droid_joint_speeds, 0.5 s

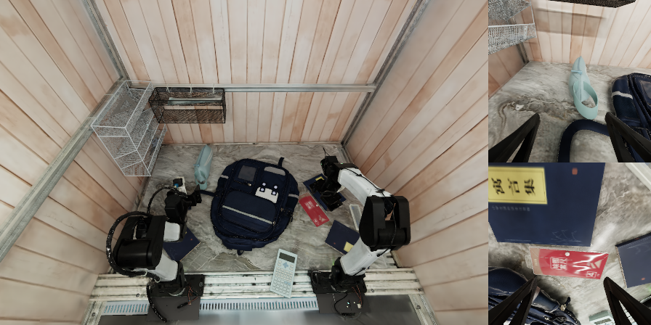R joints 1 98 70 -59 1 63, 313 -305 74, 4 -1 -100, -88 -47 -4, 93. L joints 1 89 16 59 2 -4, 379 307 99, 97 -2 -25, 0 -100 7, 93. Camera -117 52 888, 63 -1 -78, -2 -100 0

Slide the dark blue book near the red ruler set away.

[0.00, 0.05, 0.01, 0.05, 0.00, -0.02, 0.00, 0.00, 0.00, 0.00, 0.00, 0.00, 0.00, 0.00]
